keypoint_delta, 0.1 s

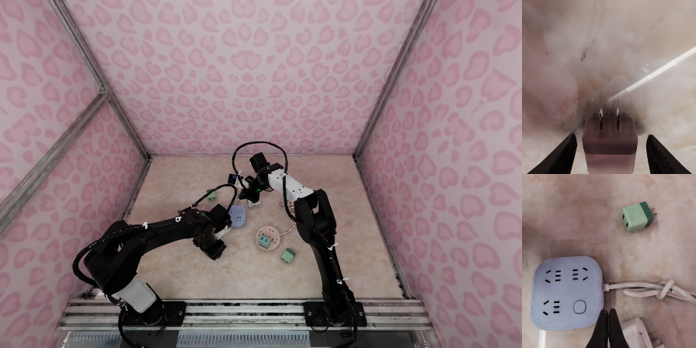R -92 804 538, -64 77 4, 7 1 100, 0. L -200 870 327, -1 100 0, 82 0 -58, 66. Camera 891, -1 77 64, 100 1 0

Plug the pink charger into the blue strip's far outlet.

R500500500 L500500500467500523533500477
